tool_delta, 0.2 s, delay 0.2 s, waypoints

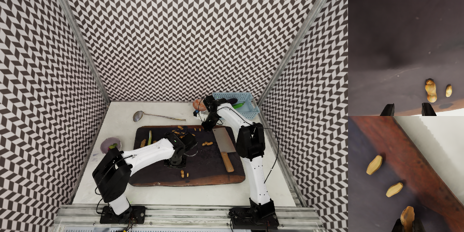R 208 806 555, -11 99 6, 62 2 78, 11. L 14 771 308, 3 100 7, 99 -2 -13, 29. Camera 865, 1 77 63, 100 -1 0

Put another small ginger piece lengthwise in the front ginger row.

R483440459494504524489 L535455502496499533500
